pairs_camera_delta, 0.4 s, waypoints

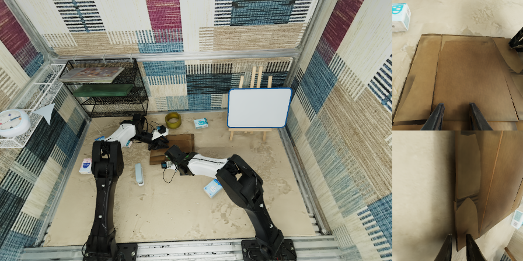R -45 158 998, 1 5 100, -6 -100 5, 20. L -158 72 1065, 84 32 45, 4 78 -62, 28. Camera 901, -3 -62 -79

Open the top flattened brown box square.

R: position x=-3 y=-10 z=+5 rotation rx=+0.7 ry=-0.1 rz=+0.5 grip=+1 | L: position x=+0 y=+0 z=+0 rotation rx=-0.2 ry=-0.6 rz=-0.2
